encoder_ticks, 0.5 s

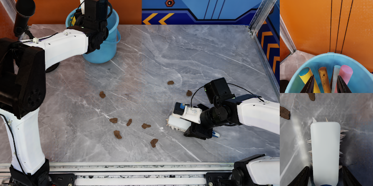R joints 18 75 26 -25 -23 -53, 195 -174 21, 14 45 -88, 96 -27 2, 53. L joints -23 116 86 10 -42 -12, 563 193 232, 90 37 -25, 37 -93 -3, 38. Camera -116 4 720, 55 -1 -84, -1 -100 0
2253,2904,2349,1769,1791,1441,53,1792,3367,3030,2157,1565,1906,38

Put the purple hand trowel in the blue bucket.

2217,2795,2471,1524,1792,1406,54,1749,3229,3003,1998,1576,1903,38
